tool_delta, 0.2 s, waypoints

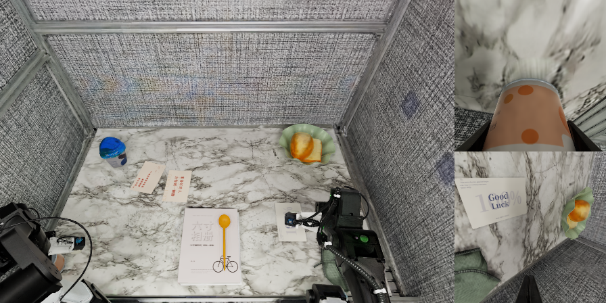R 270 715 351, 6 77 64, 6 -64 77, 0. L -559 845 260, -21 97 -9, 34 -1 -94, 74. Camera 888, 0 77 64, 100 0 0

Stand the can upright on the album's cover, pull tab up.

R500500500500500500500 L501504461500500500459
